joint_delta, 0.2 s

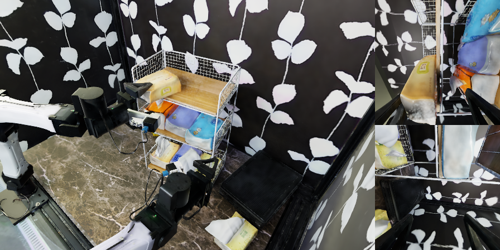R joints 1 62 34 19 -1 -90, 378 -302 256, 99 1 -16, 16 0 99, 95. L joints -60 104 99 3 -55 89, 380 -52 413, 100 -6 -3, -3 1 -100, 95. Camera 7 -513 800, 59 49 -64, 64 -77 0

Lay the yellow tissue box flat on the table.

R500500500500500500501 L500523558487496521496
